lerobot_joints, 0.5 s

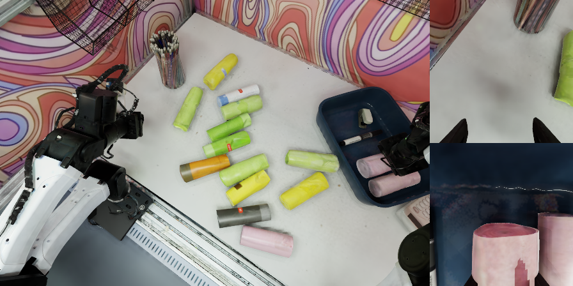R joints 4 130 105 -49 14 42, 500 -312 54, 27 -21 -94, -64 -77 -1, 41. L joints 14 26 23 -45 -11 -11, 179 378 114, 60 33 -73, 49 -87 1, 60. Camera 42 -5 699, 32 22 -92, 55 -84 -1
{"right_j1.pos": 3.9, "right_j2.pos": 129.6, "right_j3.pos": 104.5, "right_j4.pos": -49.3, "right_j5.pos": 13.6, "right_j6.pos": 41.7, "right_grip.pos": 44, "left_j1.pos": 13.7, "left_j2.pos": 25.8, "left_j3.pos": 23.0, "left_j4.pos": -45.1, "left_j5.pos": -11.1, "left_j6.pos": -11.3, "left_grip.pos": 64}

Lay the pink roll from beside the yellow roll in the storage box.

{"right_j1.pos": 2.8, "right_j2.pos": 131.5, "right_j3.pos": 99.9, "right_j4.pos": -44.1, "right_j5.pos": 13.1, "right_j6.pos": 41.0, "right_grip.pos": 1, "left_j1.pos": 13.7, "left_j2.pos": 25.8, "left_j3.pos": 23.0, "left_j4.pos": -45.1, "left_j5.pos": -11.1, "left_j6.pos": -11.3, "left_grip.pos": 66}
